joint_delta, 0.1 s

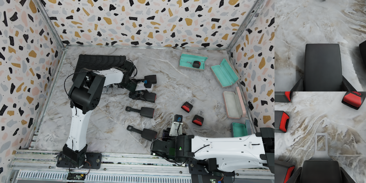R joints 83 77 38 -48 40 89, 131 -121 66, 64 -4 -77, -11 -99 -4, 51. L joints -25 129 84 -32 50 71, 351 1 17, -17 -76 -63, -98 20 3, 48. Camera -94 32 823, 51 2 -86, 5 -100 0

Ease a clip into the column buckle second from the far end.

R405380427626474193459 L498513487486453497457
